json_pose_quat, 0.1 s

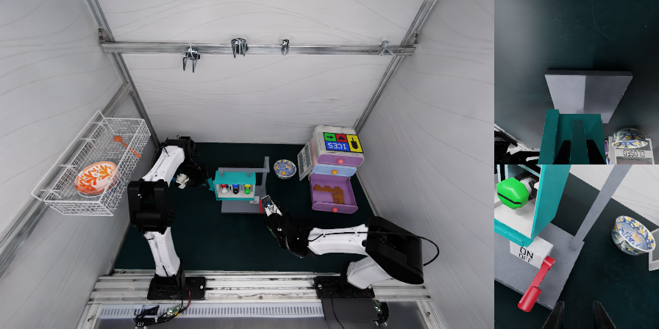R 273 -52 113, 90 16 -41, 32 -87 36, 25. L 363 224 144, -2 -42 -91, 100 -1 -2, 10. Camera -125 64 865, 64 -2 -76, -1 -100 1
{"right": {"position": [0.273, -0.052, 0.113], "rotation": [0.063, 0.804, 0.243, 0.539], "gripper": 0.025}, "left": {"position": [0.363, 0.224, 0.144], "rotation": [0.144, 0.692, 0.689, -0.161], "gripper": 0.010}}

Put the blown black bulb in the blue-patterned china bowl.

{"right": {"position": [0.279, -0.026, 0.135], "rotation": [0.025, 0.789, 0.123, 0.601], "gripper": 0.031}, "left": {"rotation": [0.145, 0.693, 0.688, -0.160], "gripper": 0.000}}
